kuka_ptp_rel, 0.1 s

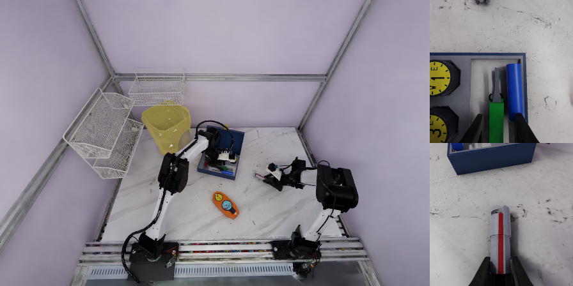R joints -13 106 43 -8 -51 -65, 338 -244 16, 37 71 -60, 88 -48 -2, 20. L joints -28 138 121 -67 31 76, 394 -2 64, -17 -50 -85, -96 28 2, 28. Camera -128 64 901, 64 -2 -77, -2 -100 2

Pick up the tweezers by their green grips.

R: GRIP(0.0)
L: PTP_REL {A1 0.06, A2 -0.10, A3 -0.23, A4 0.08, A5 0.12, A6 0.26}
L: GRIP(11.2)
